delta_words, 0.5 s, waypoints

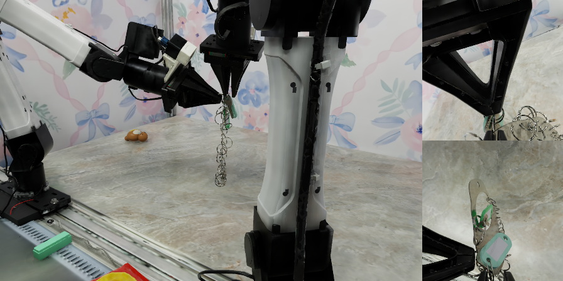R 35 109 639, -3 95 31, 94 13 -30, 11. L 5 129 663, 91 22 -35, -42 52 -75, 2. Camera 361, 0 31 95, 100 1 0

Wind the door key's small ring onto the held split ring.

R left 4 up 8 tipaway 8 cw 1 close 1 L down 5 tipnear 13 ccw 2 tipleft 5 close 2
